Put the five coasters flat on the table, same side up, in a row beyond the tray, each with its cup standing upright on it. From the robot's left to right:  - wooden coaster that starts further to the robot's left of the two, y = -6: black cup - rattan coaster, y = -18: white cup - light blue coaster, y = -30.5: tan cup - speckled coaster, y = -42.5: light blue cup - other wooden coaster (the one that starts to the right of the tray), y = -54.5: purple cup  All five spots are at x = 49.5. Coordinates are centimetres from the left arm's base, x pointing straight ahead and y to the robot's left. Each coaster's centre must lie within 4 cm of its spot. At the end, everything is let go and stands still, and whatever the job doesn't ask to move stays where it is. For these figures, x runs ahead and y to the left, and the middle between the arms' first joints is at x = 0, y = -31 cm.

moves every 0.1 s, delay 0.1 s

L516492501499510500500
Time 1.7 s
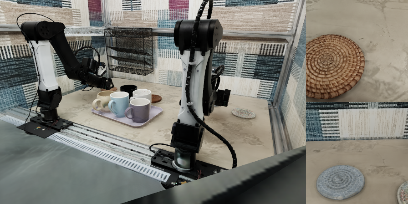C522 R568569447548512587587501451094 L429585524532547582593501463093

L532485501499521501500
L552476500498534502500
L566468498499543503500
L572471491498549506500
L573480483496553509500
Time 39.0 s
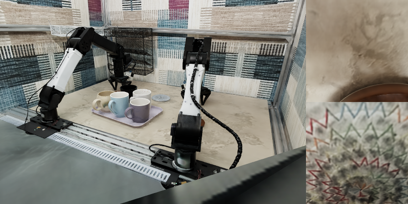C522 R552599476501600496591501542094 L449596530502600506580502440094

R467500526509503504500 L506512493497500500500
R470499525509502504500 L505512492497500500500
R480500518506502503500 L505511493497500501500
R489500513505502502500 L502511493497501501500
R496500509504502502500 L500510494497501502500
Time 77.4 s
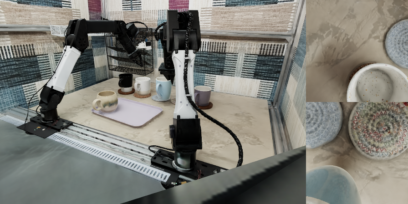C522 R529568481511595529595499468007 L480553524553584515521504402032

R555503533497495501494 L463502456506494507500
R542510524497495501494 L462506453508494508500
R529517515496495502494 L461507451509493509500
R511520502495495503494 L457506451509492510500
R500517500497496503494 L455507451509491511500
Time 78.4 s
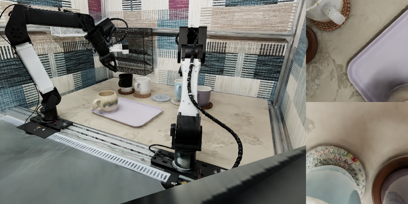C522 R549576491511596527595498470007 L450552478537587532526524406032

R495504500 L447530455502487521500
R495501500 L458527476501488518500
R495500501 L468523492502489515500
R495500500 L476516503502490511500
R496500500 L481514504503493509500
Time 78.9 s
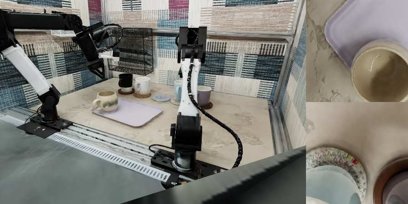C522 R548577492510596527596498471007 L440556466525591534529527408032

R497499500 L484514504502495508500
R498497500 L485513503502496508500
R499497500 L488511502502497507500
R499497500 L492506502501498504500
R499496500 L496504501
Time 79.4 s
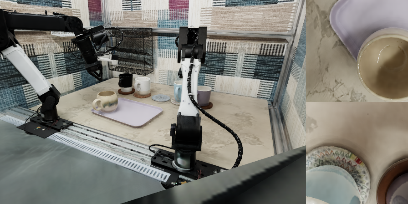C522 R548578491508596526596500471007 L437559467517591537531531410032

R499496500 L499502500
R500496500
R500496500
R500496500
R499496500 L509513507501501497500
R500497500 L518527515502503494500
R500497500 L525542522504504490500
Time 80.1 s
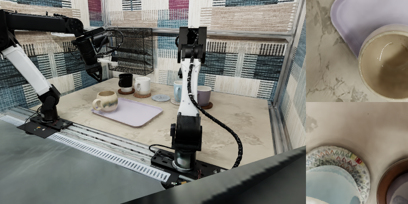C522 R548578491508596526596500471007 L436563467516591537531531410032

R500497500 L531547527505506486500
R500497500 L530540525505507485500
R500498500 L528531522505507484500
L526512517505506486500
L522501511504506489500
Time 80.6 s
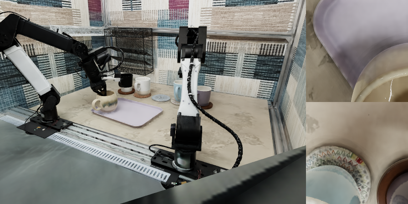C522 R547577492509596527596500471007 L439582474524589539532531410032

L517495507503505493500
L512496504502504495500
L509497503501503496500
L508498502500503497500
L507498501500502497500
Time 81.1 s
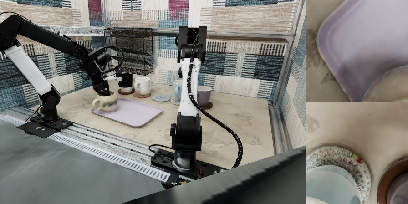C522 R547577492509596527596500471007 L442582476529587540531531410032

L505499501
L503498500
L501499500500500499479
L500500500500500500479
L499500500500500500488
